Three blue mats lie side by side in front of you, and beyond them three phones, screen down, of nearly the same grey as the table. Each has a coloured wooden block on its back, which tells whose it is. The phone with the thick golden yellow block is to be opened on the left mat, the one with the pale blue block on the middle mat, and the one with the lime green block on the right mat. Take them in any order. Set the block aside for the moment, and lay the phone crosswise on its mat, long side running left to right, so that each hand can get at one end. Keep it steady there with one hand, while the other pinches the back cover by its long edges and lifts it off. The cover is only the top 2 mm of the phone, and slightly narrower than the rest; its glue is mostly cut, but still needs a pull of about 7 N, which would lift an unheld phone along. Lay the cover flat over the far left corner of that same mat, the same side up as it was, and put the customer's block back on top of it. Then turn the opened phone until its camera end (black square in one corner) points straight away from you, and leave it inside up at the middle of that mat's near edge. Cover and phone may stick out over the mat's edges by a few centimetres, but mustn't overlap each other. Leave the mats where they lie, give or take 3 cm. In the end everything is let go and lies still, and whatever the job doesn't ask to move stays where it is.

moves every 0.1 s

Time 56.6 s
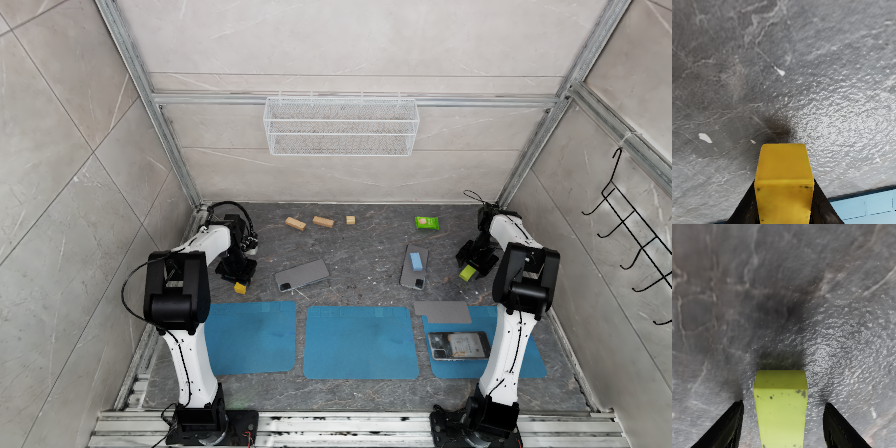C549 R607720391499600499569500428056 L429718378501600500597499474028

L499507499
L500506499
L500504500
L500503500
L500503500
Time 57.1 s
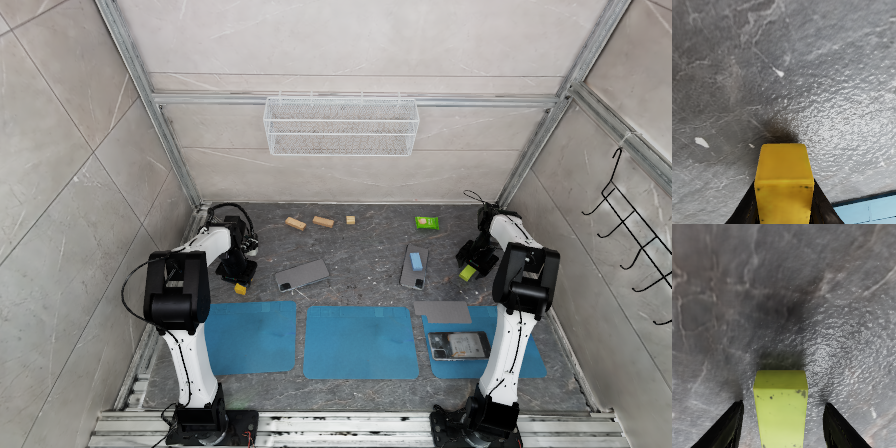C549 R607720391499600499569500428056 L429719378501600501596499473028

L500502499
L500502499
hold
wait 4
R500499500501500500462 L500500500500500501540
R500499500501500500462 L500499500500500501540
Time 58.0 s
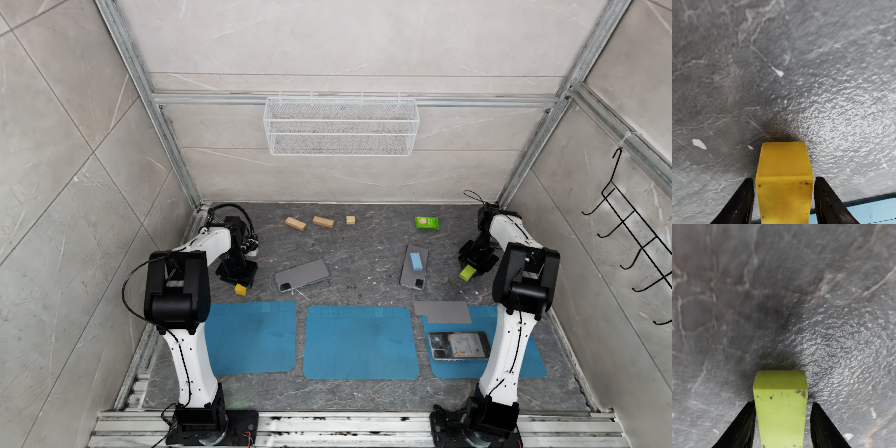C549 R607720391500600500569500428034 L429720378501600500596499473053

R500499500500500500479 L500499500500500500540
R500499499500500500490 L500499500500500500527
R500499499500500500490 L500486500500500500520
R500499499500500500490 L500474500500500500507
R500486499 L502461501500502500500
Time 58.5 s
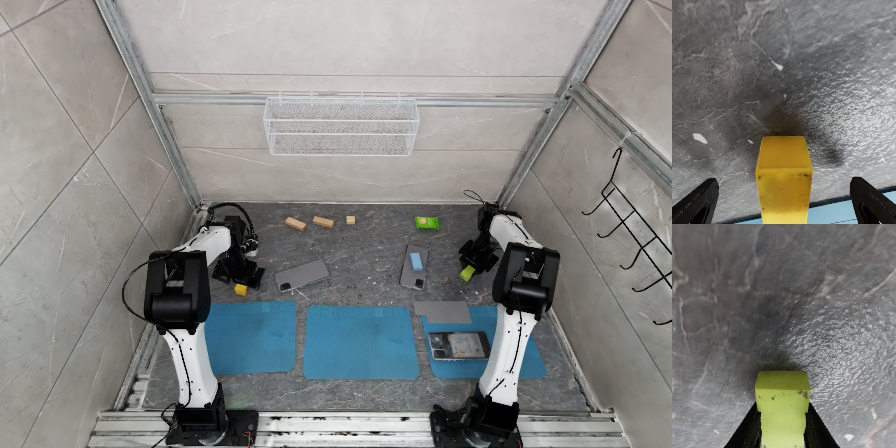C549 R608720391500600500569500428029 L429718377501600499596499473092

R499472499 L505451503502503500500
R496466496501492500490 L516453503502510500500
R492463492502485500490 L525457502501516500500
R488470486501478500490 L535465503501522500500
R484473483501474500490 L539472504501525500500
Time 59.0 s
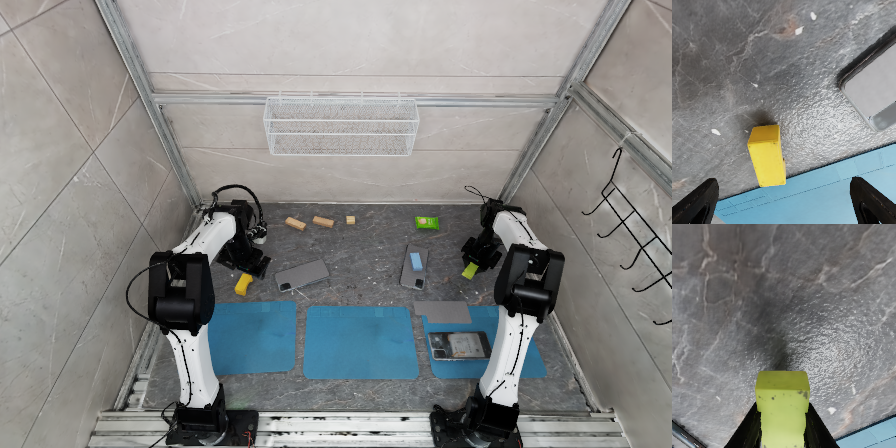C549 R607714390499600499576500435029 L435707380501600500593499462092

R484480482501473500490 L538486503500525500500
R481486483501471500490 L536498503499525500500
R480489485502470500490 L535510504498525500500
R481489489503470500490 L535514506499525500500
R482488491504470500490 L536512509501526500500
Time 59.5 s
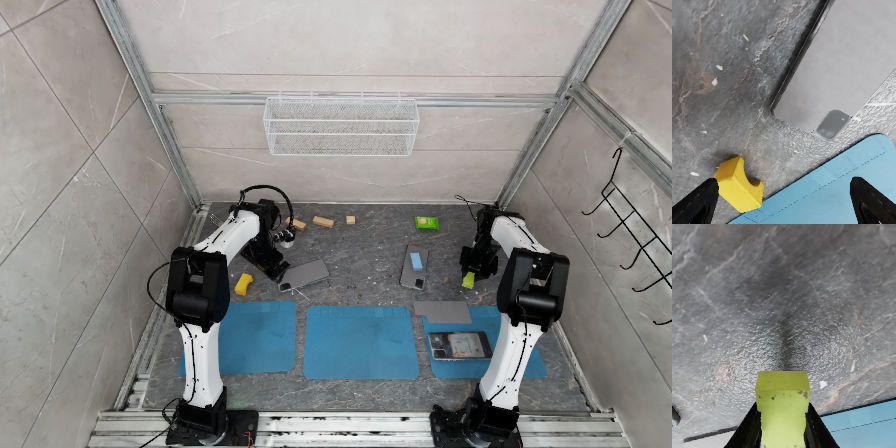C549 R602713381499600496593500462029 L449707381500600498576498435092

R482488491505471500490 L538507513503526499500
R482489490505471500490 L532502514504522499500
R481489490505470500490 L526499513504517499500
R482490491505470500490 L518498510503513499500
R482490491504470500490 L515498509502511499500
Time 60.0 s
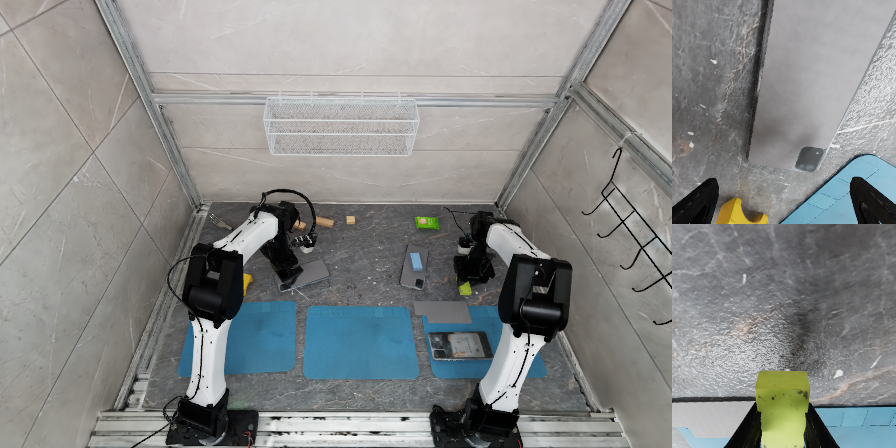C549 R596712374499600497600501499029 L460711384500600498557499418092

R482491490504470500490 L513498507502509499500
R482491490504471500490 L512498505502508499500
R482492489504471500490 L515499505502508499500
R482492489504471500490 L517500506502510499500
R482492489504470500490 L523504509502513499500
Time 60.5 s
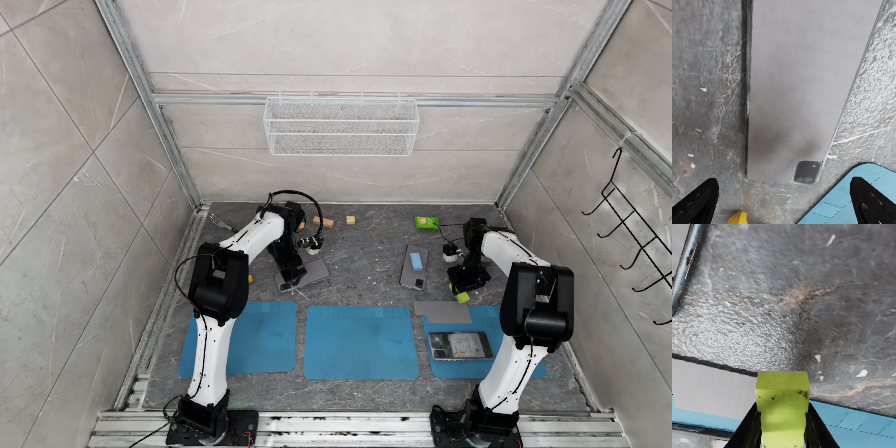C549 R591712368500600497595500532029 L464713385500600498548499412092

R482492489503470500490 L527506509502516499500
R482492489503470501490 L521503508502512499500
R482493488503471501490 L514500506502508499500
R482494487502471501490 L507495505502504499500
R481495487502471501490 L505494506502502499500
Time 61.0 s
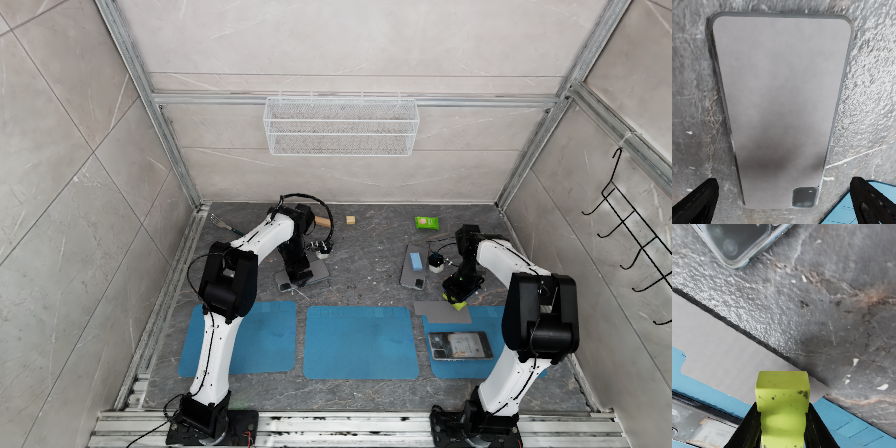C549 R585712362501600498578501562029 L469715386500600498538498408092

R481498487502471501490 L504494505
R481501486502471501490 L503495504
R486500491502478501490 L502497502
R489502496503484501490 L502498500
R492504500503490501490
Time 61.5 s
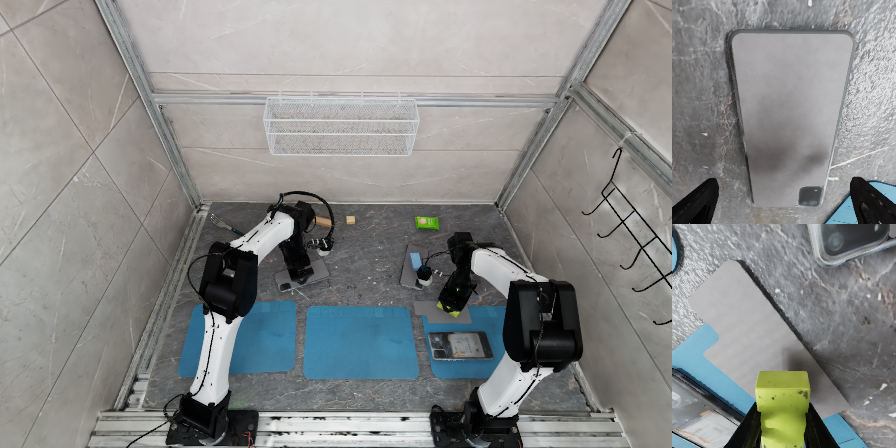C549 R581714357501600498559501581029 L470714387500600500537500407092

R492506499503492501490 L501500498
R492505500502493501490
R493505501502494501490
R493505501502495501490
R493504500501496501490
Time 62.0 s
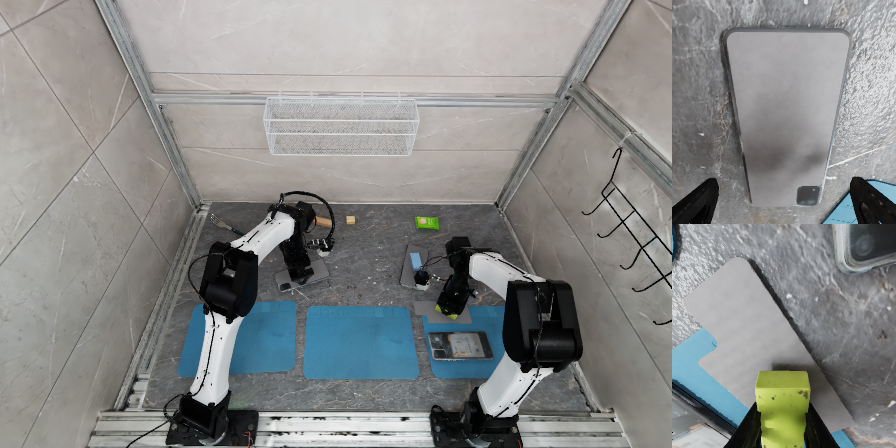C549 R581717357501600499554500584029 L470714387500600499537499407092

R493504499501496501490
R494504500501497501490
R494504499
R494502499
R494500500
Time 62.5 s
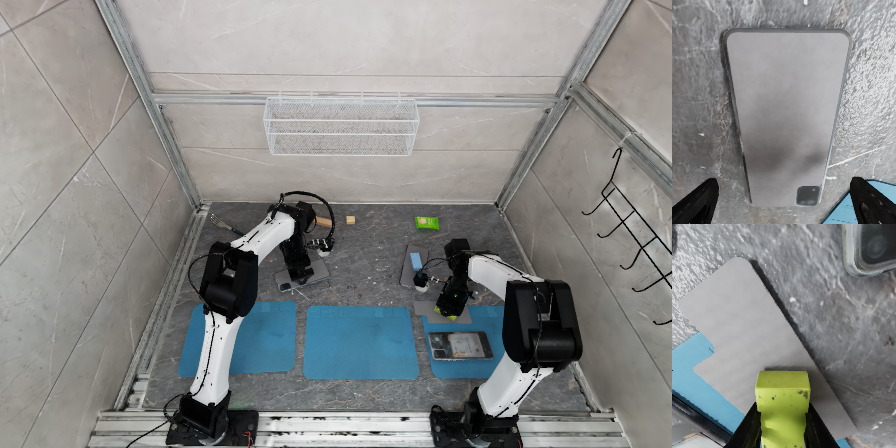C549 R580719357501600500553499585029 L470714387500600499537499407092

R494500499
R494500499
R495500499
R497500499
R498500499
